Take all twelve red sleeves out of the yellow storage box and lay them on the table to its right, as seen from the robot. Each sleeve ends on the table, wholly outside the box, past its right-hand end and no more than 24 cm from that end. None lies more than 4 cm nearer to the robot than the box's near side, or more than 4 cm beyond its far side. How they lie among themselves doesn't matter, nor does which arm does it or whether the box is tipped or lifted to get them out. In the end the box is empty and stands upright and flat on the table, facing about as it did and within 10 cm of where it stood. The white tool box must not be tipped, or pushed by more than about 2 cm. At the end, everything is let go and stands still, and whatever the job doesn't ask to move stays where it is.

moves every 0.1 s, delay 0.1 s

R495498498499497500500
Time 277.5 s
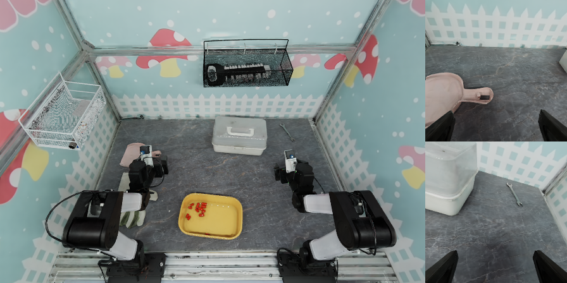C552 R591698378505540591596474507090 L444693380504534594600493498089

R489497496498495500500
R474492489495487501488
R459487484494481501488
R442485477490472501483
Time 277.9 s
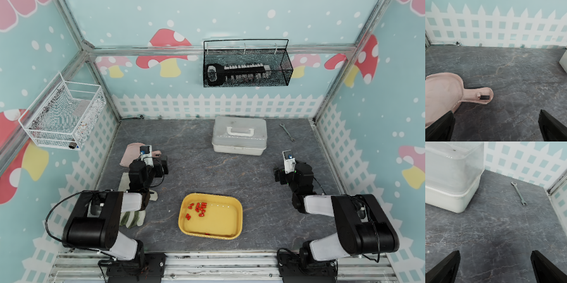C552 R587697376499543590596475513082 L444693380504534594600493498089

R431488472486467501489
R426493468483463501483
R424497464482462501488
R424503460481461501484
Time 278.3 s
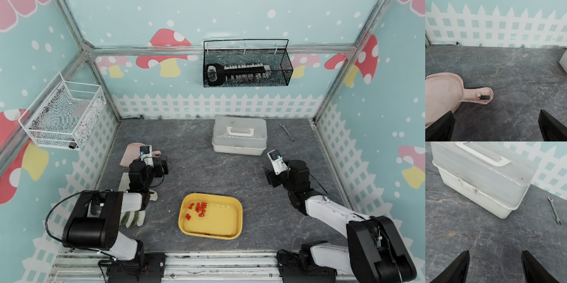C552 R563690368466552579585480549057 L444693380504534594600493498089

R423504458481461501490
R424504459482461501489
R424506459482461501494
R426509459482461501500
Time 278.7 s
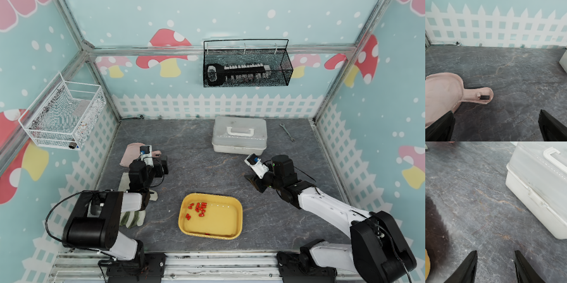C552 R542691359442561554562490578043 L444693380504534594600493498089

R427509458483461502500
R436508462485465503500
R443507465486468503500
R460504473489476503500
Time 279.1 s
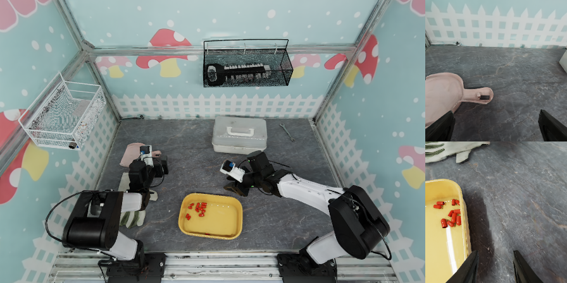C552 R520695348428567519529505595041 L444693380504534594600493498089

R472501479492482503500
R486498485495489502500
R492497490496493502500
R495497493497495501500
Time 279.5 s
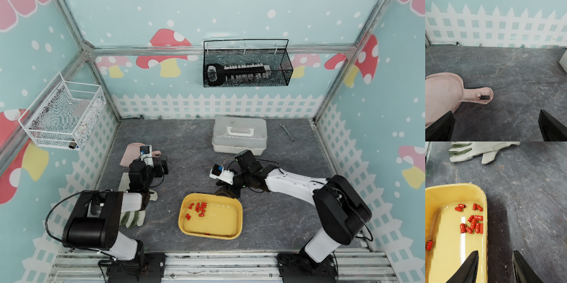C552 R512696343426567503514511598041 L444693380504534594600493498089

R496497495498496501500
R496497496498497501500
R496497496498497501500
R497498497498497501500
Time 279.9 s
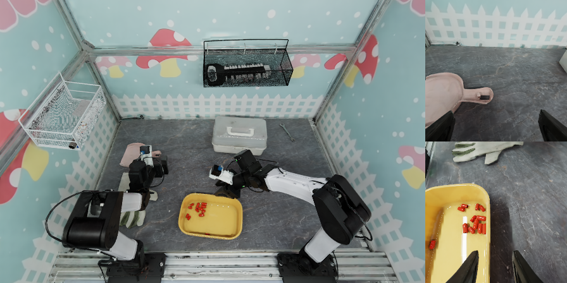C552 R511696343426567501512512598041 L444693380504534594600493498089

R498499497
hold
hold
hold
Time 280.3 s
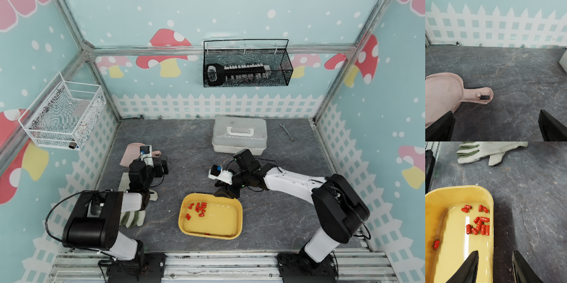C552 R510696342425566498510514598041 L444693380504534594600493498089

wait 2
R492509497
R483518494
R476527493
R475533496
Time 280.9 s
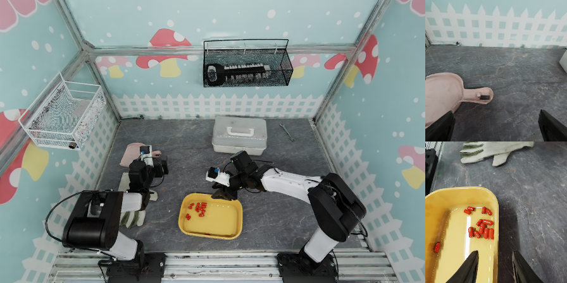C552 R507698339425566495507515599041 L444693380504534594600493498089

R481529502501504500500
R486522507502505500500
R493512509503506501500
R497506509503505500500
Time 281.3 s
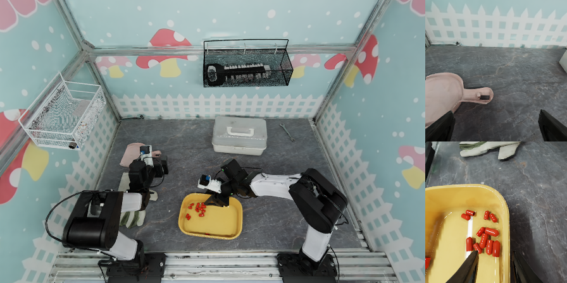C552 R500707337425566493505516599041 L444693380504534594600493498089

R499504507502505500500
R501505505501504499500
R502505504501504499500
R503505504501504499500
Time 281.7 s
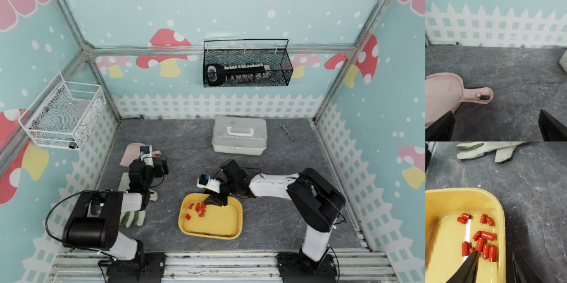C552 R499707338424565495506515599041 L444693380504534594600493498089

R503505504501504499500
R503505503501503499500
R502504502500502499460
R501502501500501499460
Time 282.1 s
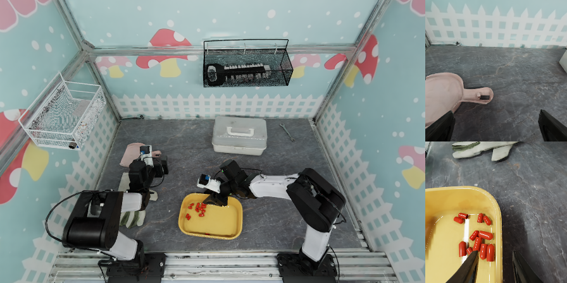C552 R500708339425566498509513599018 L444693380504534594600493498089

R501501500500500500483
hold
hold
hold
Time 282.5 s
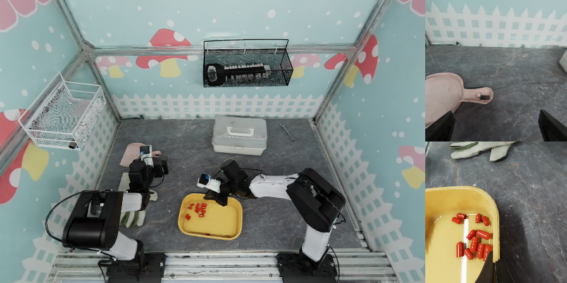C552 R499707339425566498510514599003 L444693380504534594600493498089

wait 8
R501497499
R501493499
R501484499501500497498
R502476499501500495498
R506468500503500491498
R509461501504500488498
R514459502505500486498
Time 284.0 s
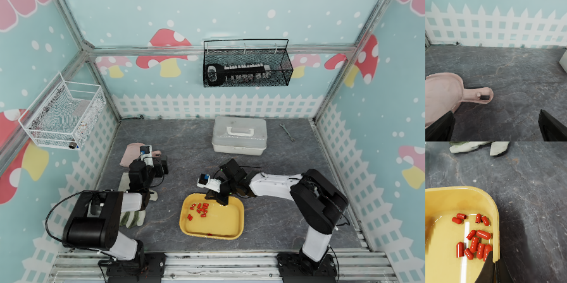C552 R501705339430571498510512599003 L444693380504534594600493498089

R520462502506500485498
R529468501506500482498
R537472499505499480498
R543472500506498479498
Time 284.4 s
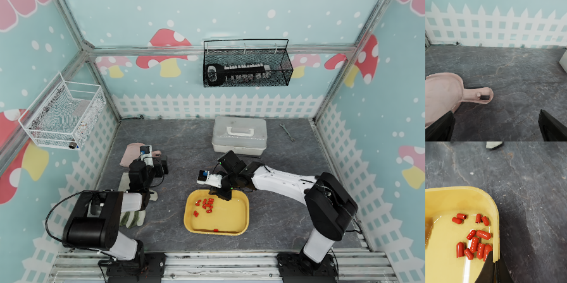C552 R506698340442581502510504599003 L444693380504534594600493498089

R548470500506498479498
R553470502507497480498
R556471503507497480498
R556473502507496480498
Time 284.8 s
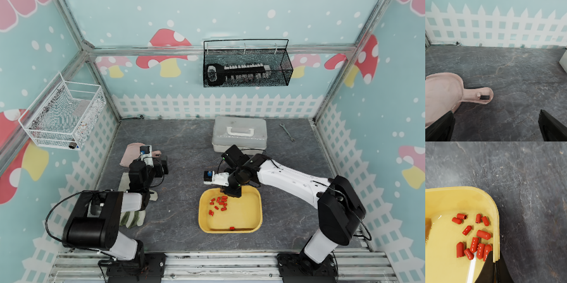C552 R521693341462592506506496600003 L444693380504534594600493498089

R554474501508495480498
R551475501508493480498
R550475502509492479498
R547475503510491479498
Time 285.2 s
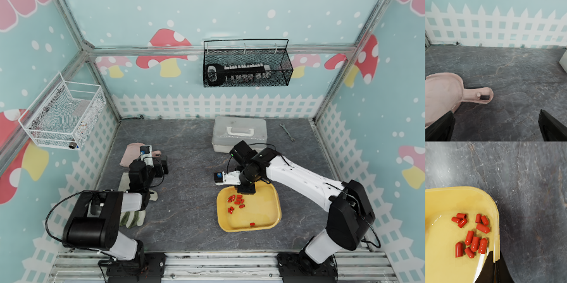C552 R533690342478597510499489599003 L444693380504534594600493498089

R546475502511489479498
R542475501512488478498
R540475501513487478498
R536479499515485477498
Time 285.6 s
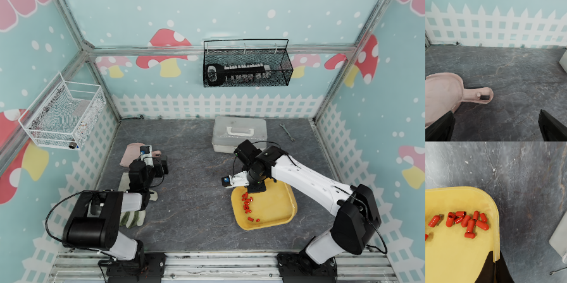C552 R544687344496598519484481597003 L444693380504534594600493498089

R534483497516483476498
R528489492517481475498
R522491492518481476498
R515491492521481478498
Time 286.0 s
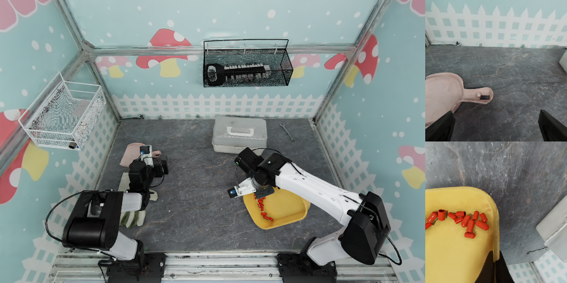C552 R552686341512594532461475589003 L444693380504534594600493498089

R510490493523482481498
R505488491524482482498
R501485489525483484498
R498483487526485485498
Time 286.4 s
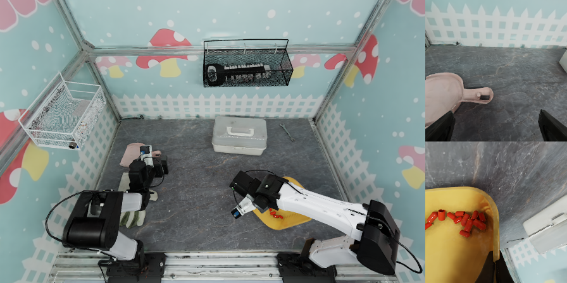C552 R552688335518582554434470569003 L444693380504534594600493498089

R497481486527487487498
R497481487527490489498
R498482489527493491498
R501483493526496492498
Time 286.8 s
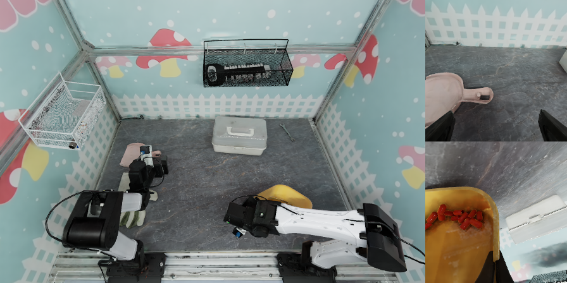C552 R548688327515568572419467548003 L444693380504534594600493498089

R504486496525497492498
R508487501524499492498
R509485504524500492498
R509485507523501493498
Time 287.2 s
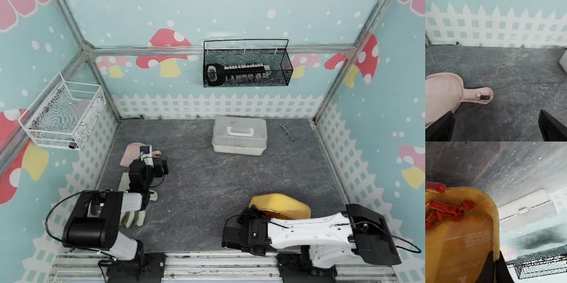C552 R547689324514554583414465538003 L444693380504534594600493498089

R509486508522501493498
R509486509521501493498
R508487509520500494498
R507487510519499494498
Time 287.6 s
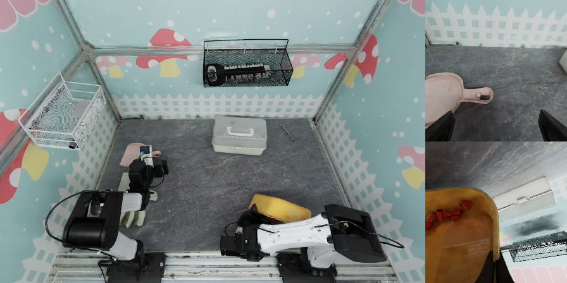C552 R548690326518540590412465533003 L444693380504534594600493498089

R506486510518499494498
R504486511517499495498
R502485511516498496498
R503484510513498496498
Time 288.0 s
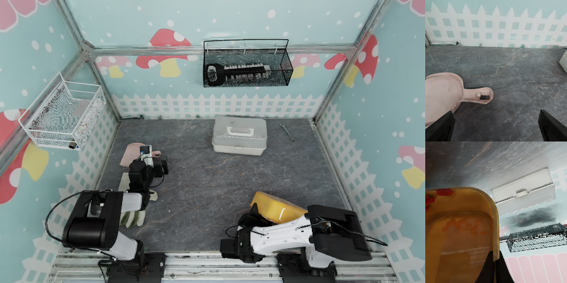C552 R550691327520528594411466529003 L444693380504534594600493498089

R502484508512498497498
R500484506510498497498
R500485504508498496498
R501485504507499496498
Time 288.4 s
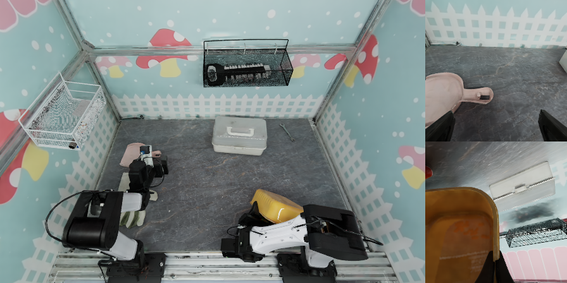C552 R550691329520523595411464527003 L444693380504534594600493498089

R501485504507499496498
R501485503506499495498
R501485503505499495498
R500488502504499496498
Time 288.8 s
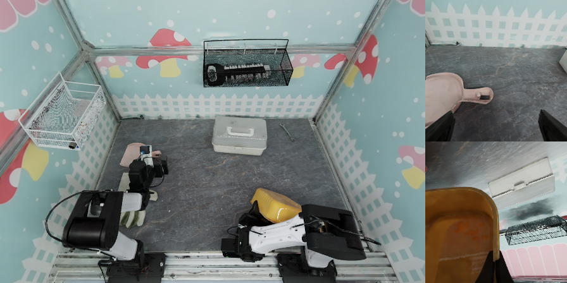C552 R550690329520520596411463526003 L444693380504534594600493498089

R500492501502499497498
R501496500
hold
hold
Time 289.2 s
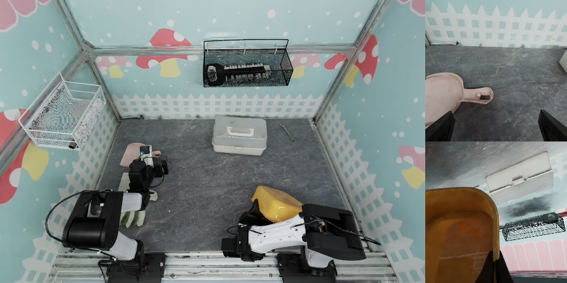C552 R550687330519517597409465524003 L444693380504534594600493498089

hold
hold
R500497501
R500494502498500502498
R502488505494500503498
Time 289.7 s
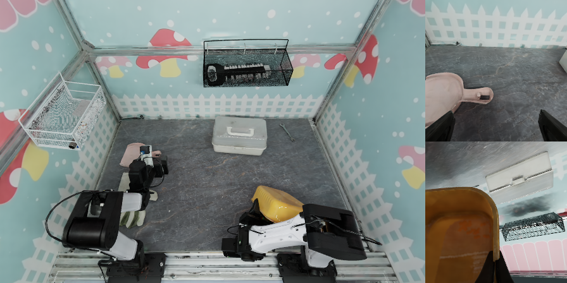C552 R551687330519517597409466524003 L444693380504534594600493498089

R503485508491500505498
R505486512485500505498
R505490515480499505498
R504495521473498506498
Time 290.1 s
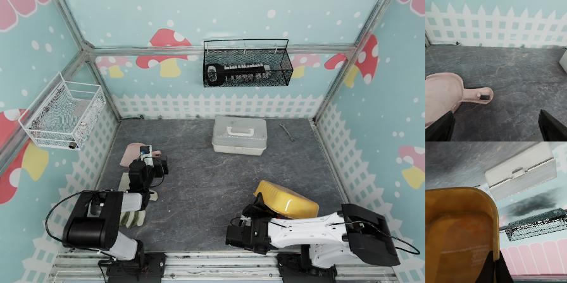C552 R554677334521526594414460530003 L444693380504534594600493498089

R501497526469498509498
R496500532465501514498
R491502536464505519498
R487510534462511525498
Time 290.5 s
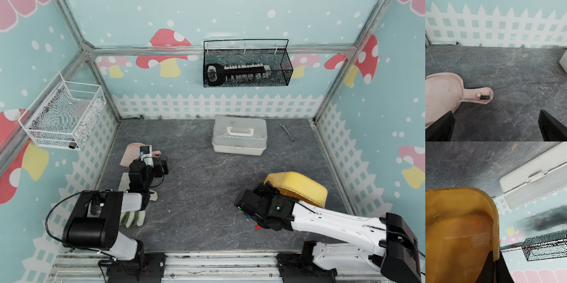C552 R561674343527550582421463549003 L444693380504534594600493498089

R484518530461515528498
R476519517462520534498
R469516506464526539498
R458515492468528543498
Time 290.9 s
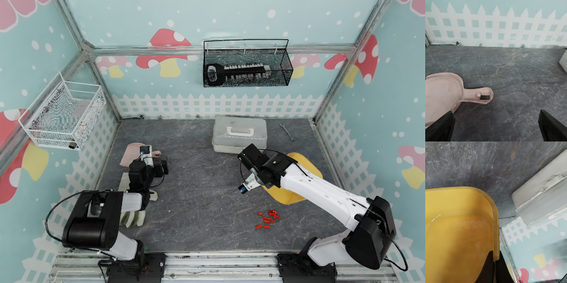C552 R560674356528580554443468576003 L444693380504534594600493498089

R450517482470529544498
R437522472471527546498
R424522470473526547498
R410522471477522548498
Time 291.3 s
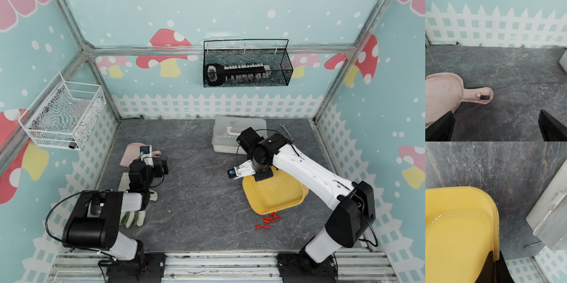C552 R550678353507596526478477595003 L444693380504534594600493498089

R399520473480519549498
R393523476482515549498
R392523479483512549498
R404521487485509547498
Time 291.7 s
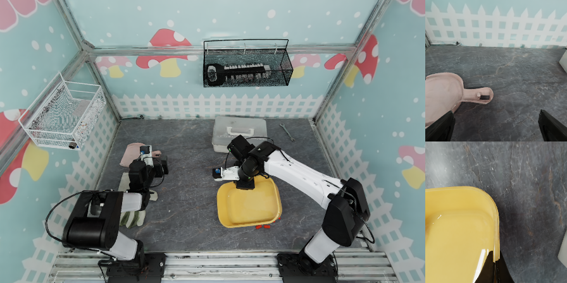C552 R529687343476597510502491600003 L444693380504534594600493498089

R414516492488506546498
R429511496490504542498
R438506498492501540498
R448503500494499535498
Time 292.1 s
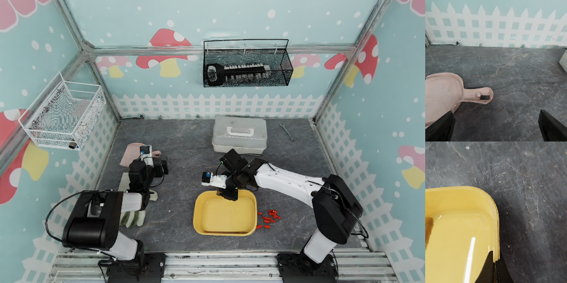C552 R512699339450587503513504599003 L444693380504534594600493498089

R456501500495498532498
R463500500497497527498
R469501500498496523498
R475503500498496518498
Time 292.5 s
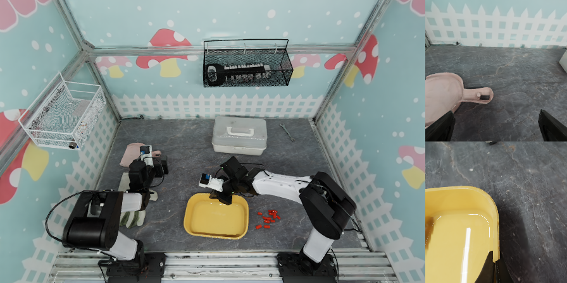C552 R505704339435576501514510599003 L444693380504534594600493498089

R480506500499496515498
R484506499499497512498
R487507498499497510498
R490505498499497508498
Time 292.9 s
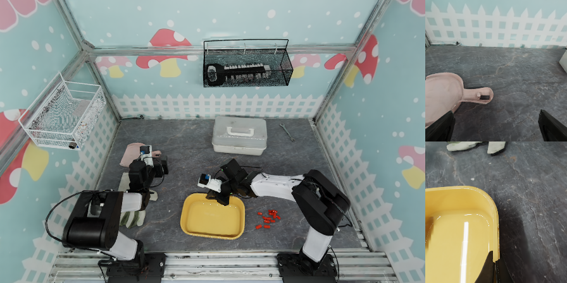C552 R502706339429571500512512599003 L444693380504534594600493498089

R491504497499498506498
R493504497499498505498
R493504497499498505498
R493504497499498505498
